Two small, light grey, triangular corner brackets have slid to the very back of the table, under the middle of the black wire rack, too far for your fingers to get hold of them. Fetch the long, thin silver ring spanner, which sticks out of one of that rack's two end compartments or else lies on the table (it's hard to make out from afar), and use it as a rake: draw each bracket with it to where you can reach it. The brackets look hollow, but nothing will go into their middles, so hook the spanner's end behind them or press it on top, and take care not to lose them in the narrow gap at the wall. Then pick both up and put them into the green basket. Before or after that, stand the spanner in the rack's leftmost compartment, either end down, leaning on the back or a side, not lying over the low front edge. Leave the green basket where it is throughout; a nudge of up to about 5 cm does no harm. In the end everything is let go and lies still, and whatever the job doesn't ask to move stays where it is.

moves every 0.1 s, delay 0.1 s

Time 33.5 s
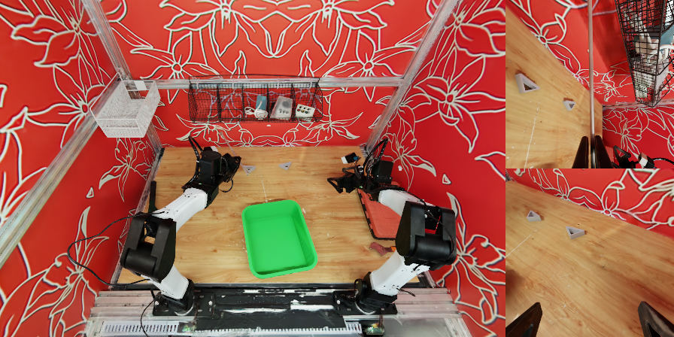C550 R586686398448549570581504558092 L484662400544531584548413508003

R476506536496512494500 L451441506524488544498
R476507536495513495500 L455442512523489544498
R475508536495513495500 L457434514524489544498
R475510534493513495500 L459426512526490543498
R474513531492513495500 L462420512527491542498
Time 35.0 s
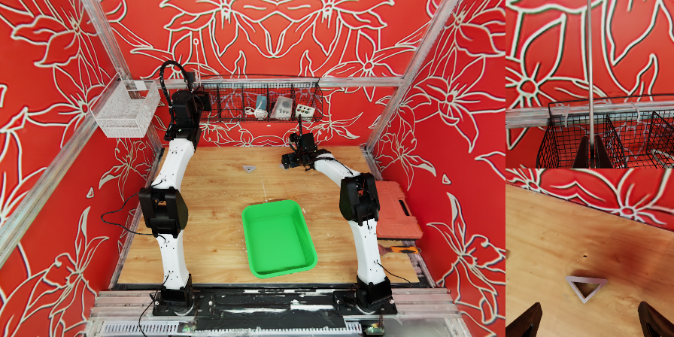C550 R545700434475574563594503535092 L452610444506490599600500494003

R499511500494506496500 L497507531
R505508494495505496500 L496506519
R504503498498504497500 L495506508497500500498
R502500501500503498500 L495505500496500500498
R502500503501503498500 L495497497
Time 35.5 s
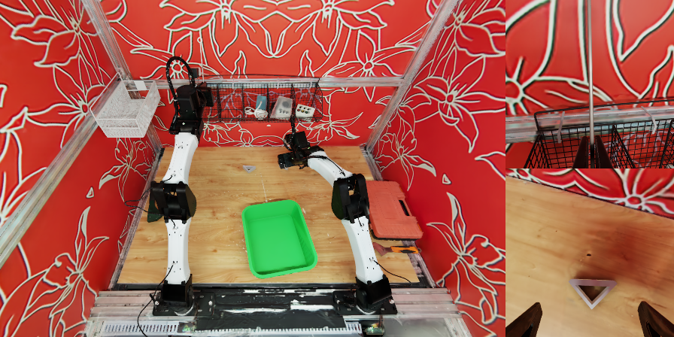C550 R543703434480579558595502531092 L452613455507492599600500493003

R501500503 L496494497
R501501502 L496494497
L496496498
L497498498
R498501499 L499498498
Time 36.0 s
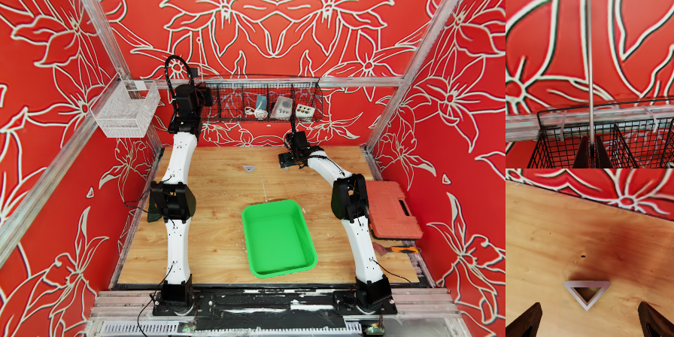C550 R544703435483578560596500528092 L451612454507493599600500493003

R498501499 L500498498
R498501499 L500498498
L501498498
L500498498
L500497498
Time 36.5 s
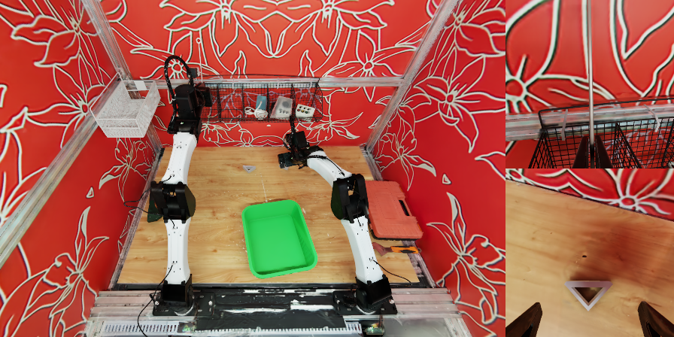C550 R543703435483578560596500528092 L451613455507494600600500493003

L500494497
L500492497
L500492497
L500492497
L500492497
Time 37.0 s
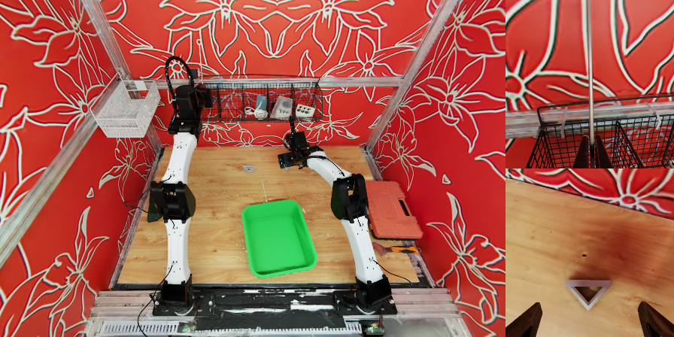C550 R543704435483579559596500528092 L451614455507494600600500493003

L500492497
R499498501 L500493497
R498506504 L500498498
R497514506 L500504499500500500498
R496522509 L500516503497500500498
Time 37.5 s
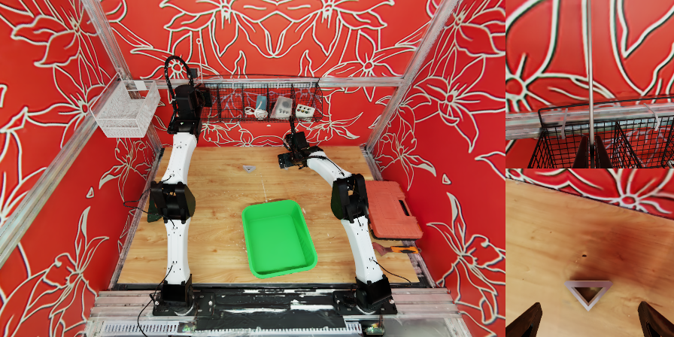C550 R543704435483578560596500528092 L451613454507494600600500493003

R495527511500501500500 L500526508495500500498
R495521513 L500533510494500500498
R494512514 L499536511494500500498
R496500512503501502500 L499529509495500500498
R496496512504501502500 L499523507497500500498
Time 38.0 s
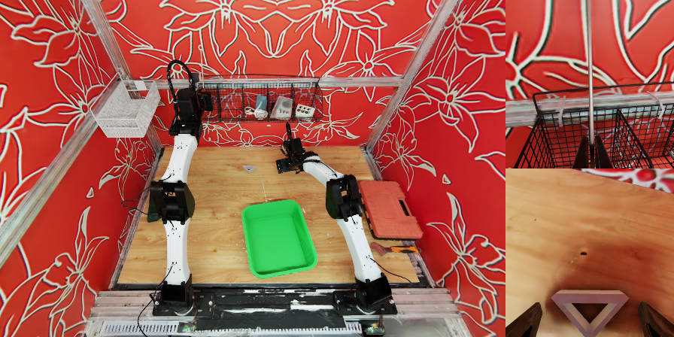C550 R542717437483581557596500528092 L451620455507499600600500493003

R497497511503501501500 L499519506498500500498
R497500511 L499522507497500500498
R498502508 L498519506497499500498
R499501505 L498516506
R499498504 L498519506497499500498
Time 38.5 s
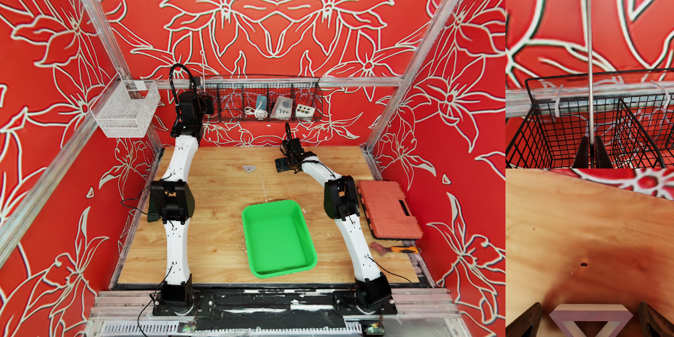C550 R541718439483579559596500528092 L451624456508501600600500492003

R499496503 L498521507496499500498
R500497502 L498523507496499500498
R500498502 L498523507496499500498
R500498502 L498523507496499501498
L498521507497499500498
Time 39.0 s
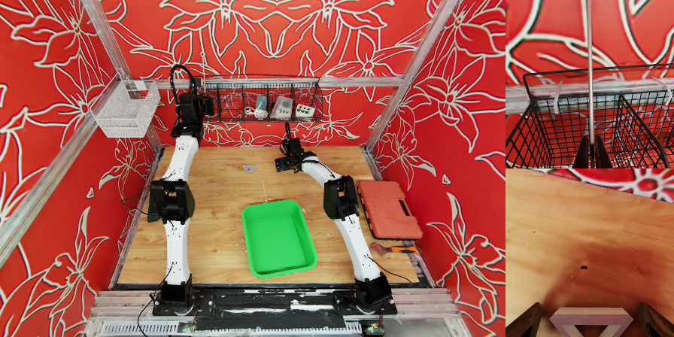C550 R541717440483578560596501527092 L451626456508502600600500492003

L498519507
R501502498 L498518506
R501502498 L498518506
L498518506
L498515506
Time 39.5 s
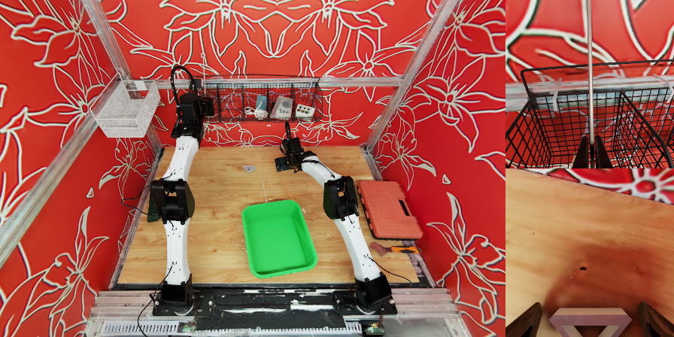C550 R541717440483579559596500527092 L451627456508503600600500492003

L498511505
L498509504
L499510504
L500510504
L500511504
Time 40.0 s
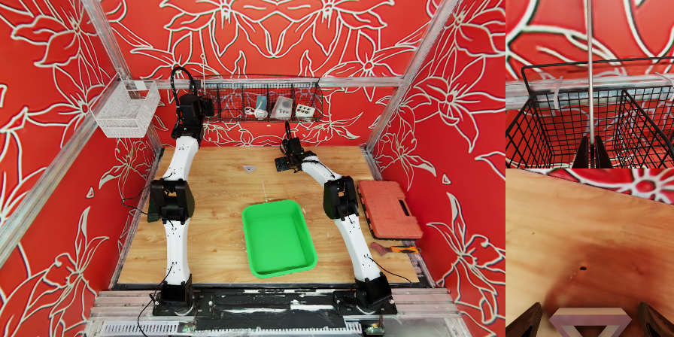C550 R541717440483579559596500527092 L451627457507503600600500493003

L500510504
L500508502
L500503501
hold
L500497499
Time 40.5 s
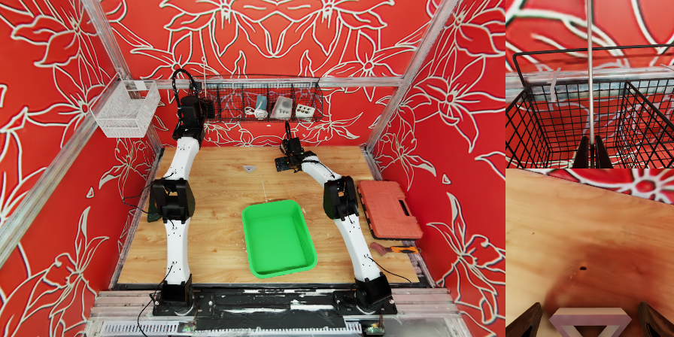C550 R541717440483579559596500527092 L451631458507505600600500493003

L500498499
L500498499
L500498499
L500498499
L500498499
L500498499
L500498499
L500498499
L500498499
L500498499
R499499501501500500460 L500498499500500500524
R500499501501499500460 L500498499500500500524
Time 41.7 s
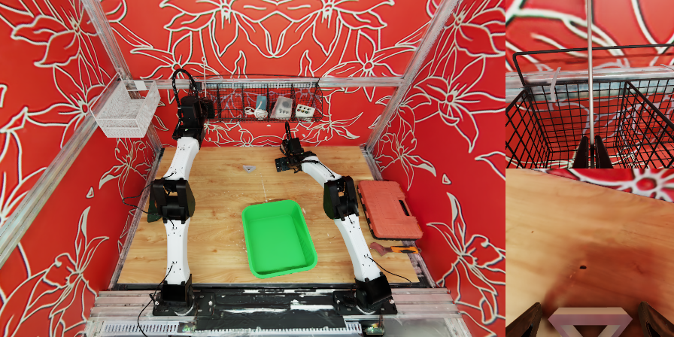C550 R541717440483579559596500527083 L451631458507505600600500493006

R499498501501499501477 L500498499500500500517
R500498501501500501485 L500498499
R500498500500500500485 L500498499
R500499499500500500485 L500498499
R500472495502500501490 L499479485502500500500
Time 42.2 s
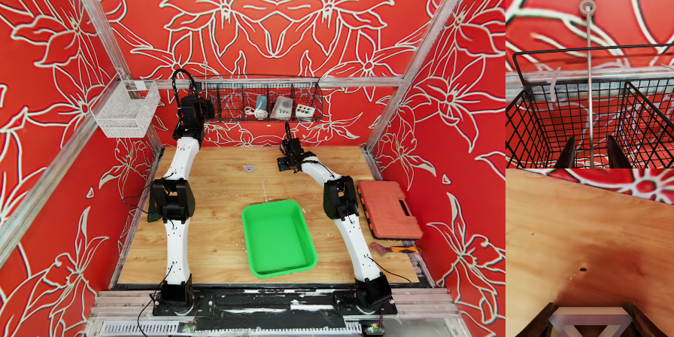C550 R541717441483578560596500527067 L451631458507505600600500493026

R499445492504500502490 L499460470505500500500
R500427486504500502490 L498459455505500500500
R498410485506500502490 L497456445506500500500
R498426484504500502490 L496462441507500500500
R499453483499500500490 L495471442506500500500
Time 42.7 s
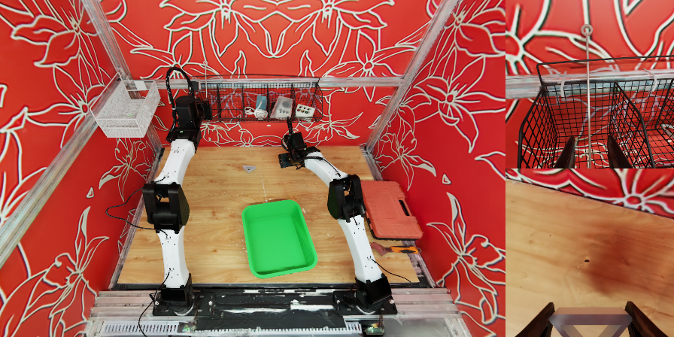C550 R541703436482578560596500528067 L450624445507505600600500493026

R501481487497501499490 L495495457502500501500
R502498491496501499490 L497513471499500501500
R502496496 L499515487
R501493499 L500514496
R501492500 L500503499
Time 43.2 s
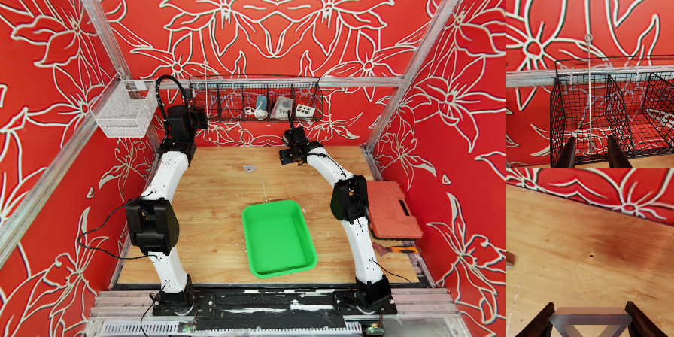C550 R541697433482579559596500528067 L449623431507506600600500493026

R501492500 L500498498
R501491501
R500491501
R500491502
R500491502 L500498498
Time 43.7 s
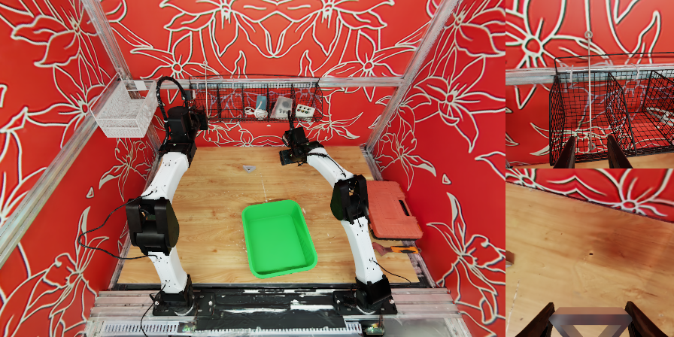C550 R541697432483580558596501528067 L449624431507505600600500493026

R500491502 L500496498
R499491502 L500496498
R499491502 L500496499
R499491502 L500498499
R499492502
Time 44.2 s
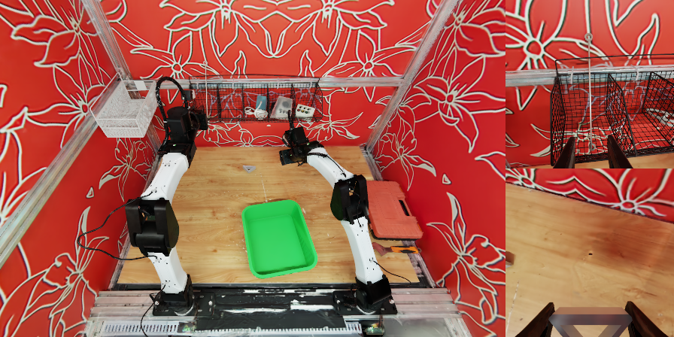C550 R541697432483579558596501527067 L449623430507504600600500493026

R499495501
hold
hold
R500502499
R500503499
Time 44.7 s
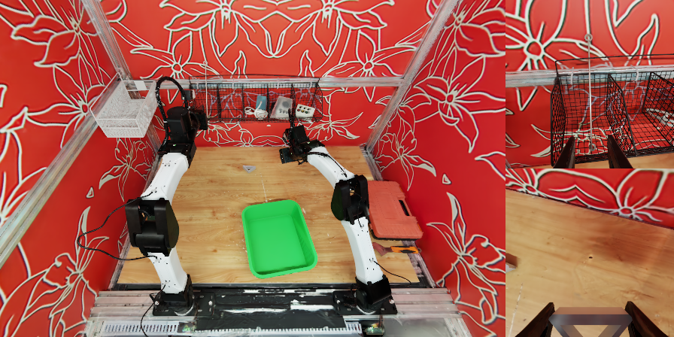C550 R541694433482578560596501527067 L449623430507504600600501493026

R500503499
R500503499
R500503499
R501503499
R500503499
R500503499
R500502500
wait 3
R498484489502497500490 L504493483502500499500
R496468477504494501490 L507485465504500499500
R491462456503489500490 L514492450504501499500
